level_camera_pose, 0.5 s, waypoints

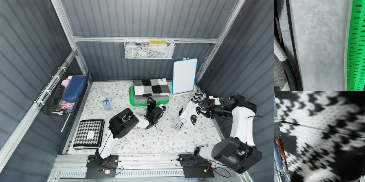R 389 593 385, -68 50 54, 38 87 -33, 50. L 109 760 529, -9 19 98, 1 98 -19, 88. Camera 864, 1 76 65, 100 -1 0
R597648346432550554538587467050 L527690382491519598501598481088

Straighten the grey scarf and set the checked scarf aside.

R597648346432550554538587467039 L525692385487510599499599489088
